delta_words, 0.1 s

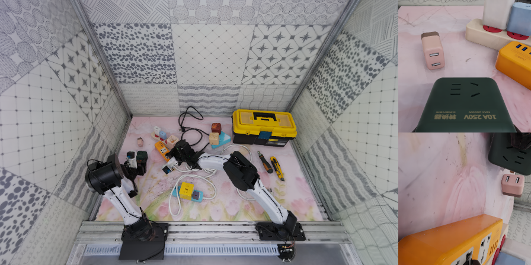R -178 829 503, -76 51 40, -45 -86 23, 0. L -334 825 467, 9 32 94, 100 -2 -9, 57. Camera 868, 1 78 63, 100 -1 0

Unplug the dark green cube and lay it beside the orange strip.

R right 12 down 26 near 9 tipnear 1 tipright 2 L left 3 up 1 away 6 tipaway 3 cw 1 tipleft 1 close 42
